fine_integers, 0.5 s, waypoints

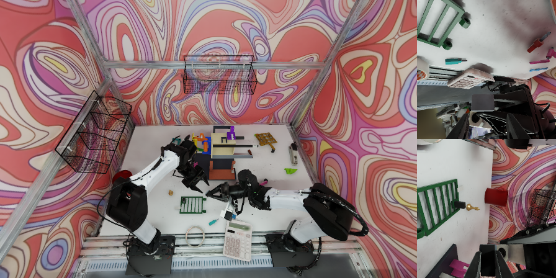R 176 41 136, 2 95 -30, -4 30 95, 13. L 202 74 159, -30 -58 -76, 68 -69 26, 38. Camera -123 65 890, 64 -2 -77, -2 -100 1
17616,4107,13581,-272,25006,18401,1336,20150,7404,15910,24182,8627,-6973,3783

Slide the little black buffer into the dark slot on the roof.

17585,4038,13578,-297,24898,18395,0,20620,9333,17698,24218,8804,-7091,3868
